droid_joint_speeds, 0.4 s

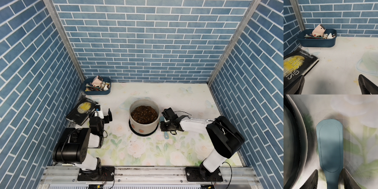R joints 35 97 46 -17 2 28, 292 -111 18, 34 20 -92, 14 -98 -16, 43. L joints 1 88 11 64 -6 0, 360 323 119, 97 11 -21, 10 -99 -2, 93. Camera -130 62 889, 64 -1 -77, 0 -100 2

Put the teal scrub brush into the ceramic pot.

[0.01, 0.00, 0.01, -0.01, 0.02, 0.00, 0.90, 0.00, 0.00, 0.00, 0.00, 0.00, 0.00, 0.00]
